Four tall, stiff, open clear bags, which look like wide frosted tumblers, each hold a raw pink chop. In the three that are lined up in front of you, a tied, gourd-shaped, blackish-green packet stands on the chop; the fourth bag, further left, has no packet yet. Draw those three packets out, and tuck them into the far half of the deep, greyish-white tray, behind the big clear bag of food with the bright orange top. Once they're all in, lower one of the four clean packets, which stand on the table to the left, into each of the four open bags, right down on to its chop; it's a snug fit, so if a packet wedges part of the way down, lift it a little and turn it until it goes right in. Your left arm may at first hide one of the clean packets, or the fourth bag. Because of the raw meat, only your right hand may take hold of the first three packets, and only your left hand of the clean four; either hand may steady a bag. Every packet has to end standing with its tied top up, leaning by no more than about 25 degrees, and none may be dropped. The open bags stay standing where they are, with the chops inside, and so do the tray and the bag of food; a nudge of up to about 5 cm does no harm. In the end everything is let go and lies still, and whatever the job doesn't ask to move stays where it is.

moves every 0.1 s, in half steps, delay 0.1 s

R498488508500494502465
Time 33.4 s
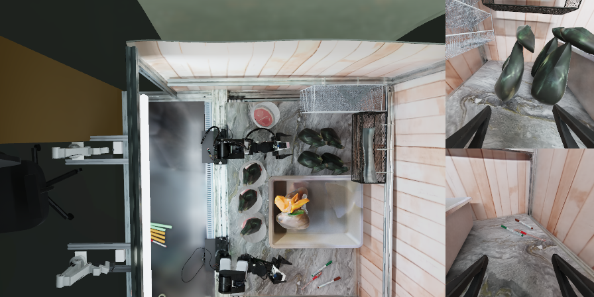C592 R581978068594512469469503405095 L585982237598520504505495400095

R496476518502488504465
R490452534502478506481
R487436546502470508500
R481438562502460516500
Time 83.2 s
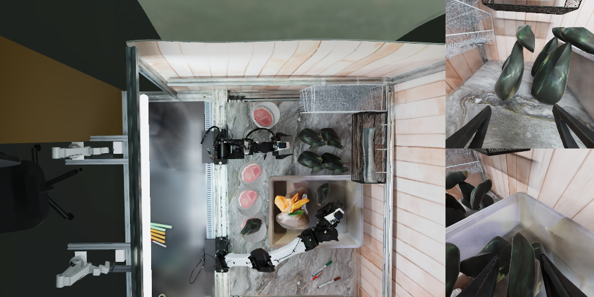C592 R636963159559552562573499431059 L585982237598520504505495400095

R498496498
R498496498
R498496500
R498496500
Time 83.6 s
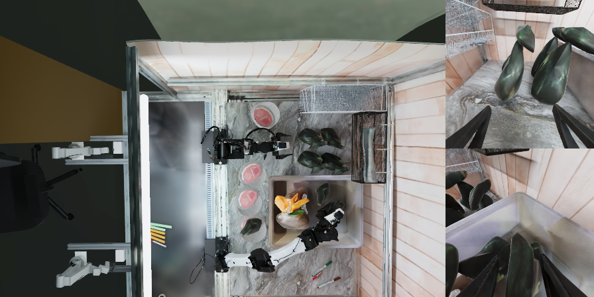C592 R637964159559552561572499431059 L585982237598520504505495400095

R498496500
R496496500
R496496500
R496496500
R496496500
R486478486
R474460474
R449428453
R427400437
R409392425500498502500
R397402419
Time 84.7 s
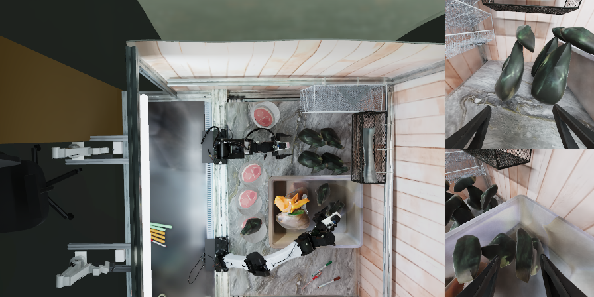C592 R630954154560552561572498431059 L585982237598520504505495400095

R395442433498496508500
R399480451496494512500
R407502463496492514500
R434518475496494516500
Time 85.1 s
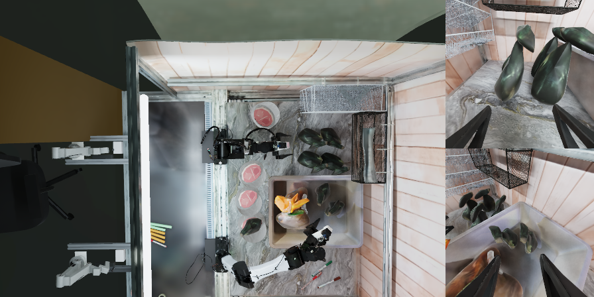C592 R615938144561550561572496431059 L585982237598520504505495400095

R430516475496496514500
R424510475496496512500
R406508471496496512500
R426502477498496510500
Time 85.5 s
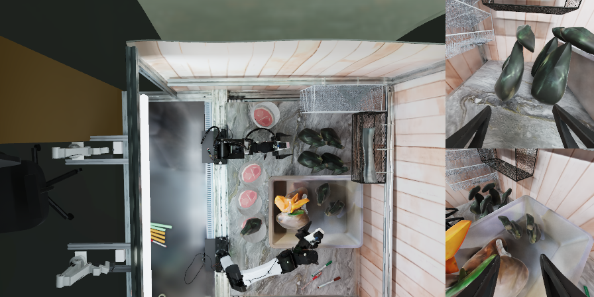C592 R604938140558553561573497432059 L585982237598520504505495400095

R426502483498496510500
R420514487498496512500
R404526485496496516500
R424524487496496514500
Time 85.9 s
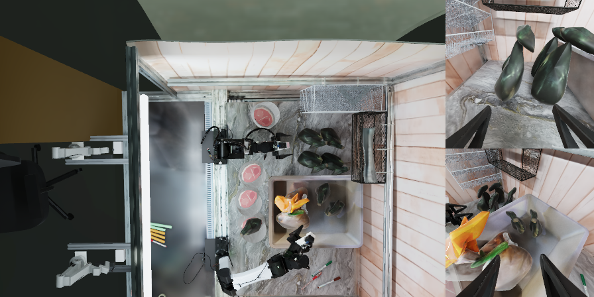C592 R593935137558553561574497433059 L585982237598520504505495400095

R424516493496496510500
R420520495496496512500
R404530493494496514500
R426526493494498514500
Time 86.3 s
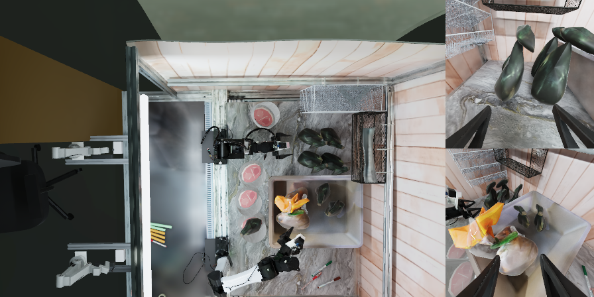C592 R581934135557554562575497434059 L585982237598520504505495400095

R426524493494500514500
R424530493494502516500
R408540491492500518500
R426534491494502516500
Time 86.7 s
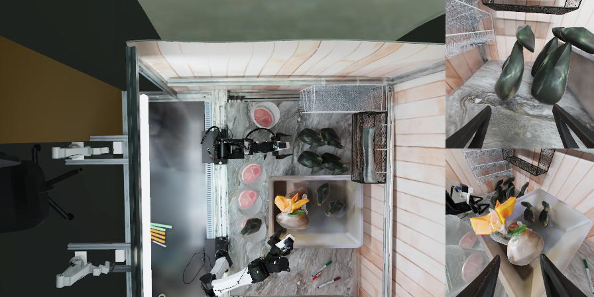C592 R569932135555555563577496436059 L585982237598520504505495400095

R428530489494502516500
R426536489494502518500
R412542489492502520500
R430538489492504518500
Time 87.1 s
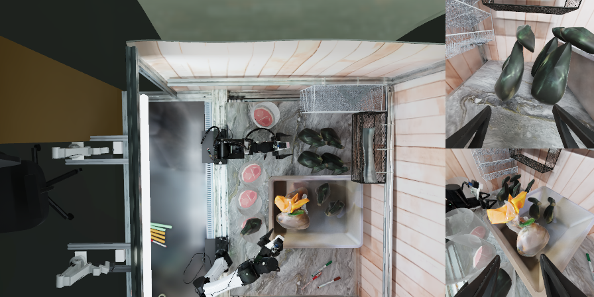C592 R557932134554556563578496437059 L585982237598520504505495400095

R432536489492504516500
R430542487492504518500
R416548487490504520500
R436542487492506518500
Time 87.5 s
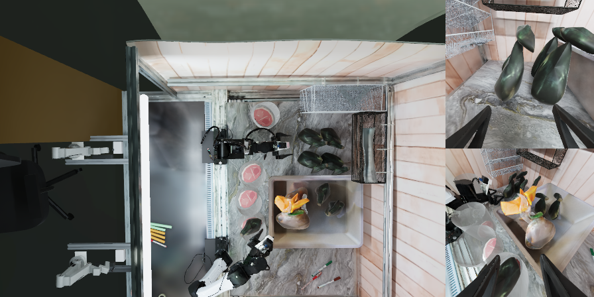C592 R545932133552557563579497438059 L585982237598520504505495400095

R438544483490506516500
R438554481488508516500
R426560483486506518500
R442552481488508516500
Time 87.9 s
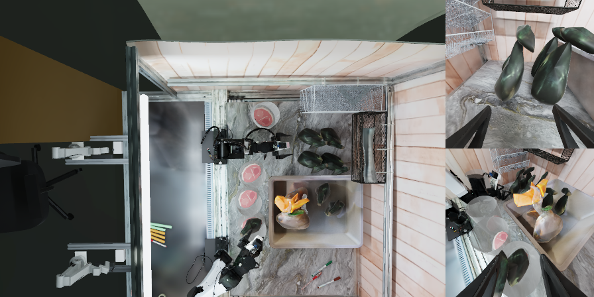C592 R532934133549559565581498441059 L585982237598520504505495400095

R460550477488512514500
R472552476488514512500
R474556482488512512500
R478550484488510510500
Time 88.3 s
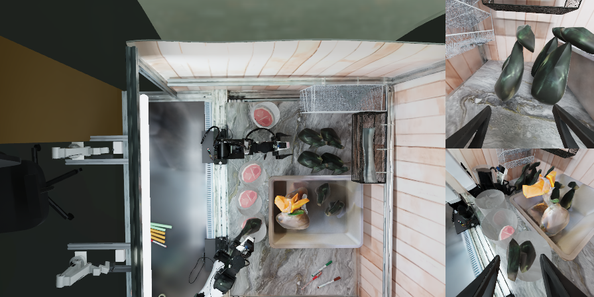C592 R523937131547560565581499442059 L585982237598520504505495400095

R486542484490510508500
R492538486490510508500
R492538486490510506500
R490536488490508506500
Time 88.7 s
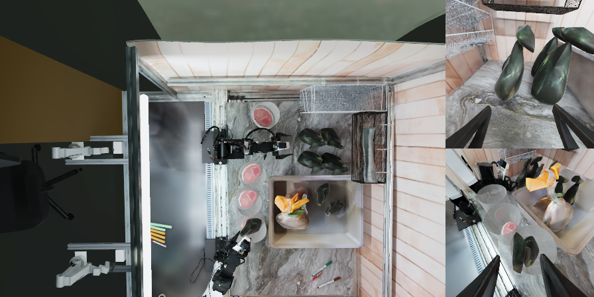C592 R520940130547561564581500441059 L585982237598520504505495400095

R490536490490508506500
R494534488488508506500
R498532490488510506500
R502530490490508504500
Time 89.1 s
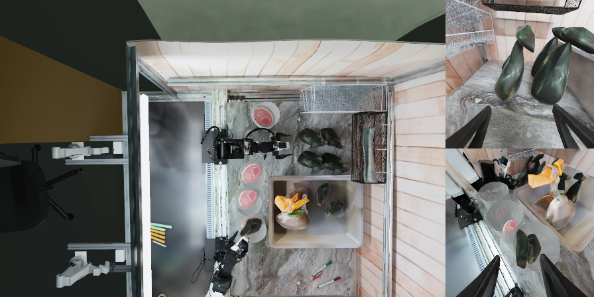C592 R517941129546561564581501441059 L585982237598520504505495400095

R504528492490508504500
R506526492490508504500
R506524494490506504500
R504524496490506504500
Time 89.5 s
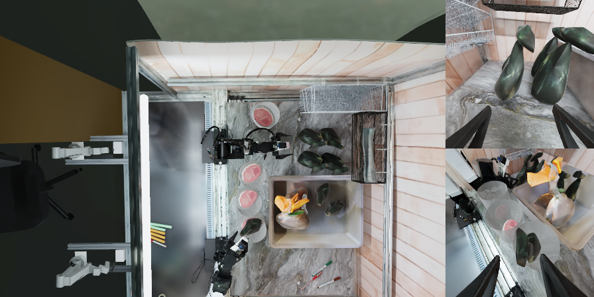C592 R517942129547562563580501440059 L585982237598520504505495400095

R504524496490504504500
R502518498492504502500
R502512500
hold
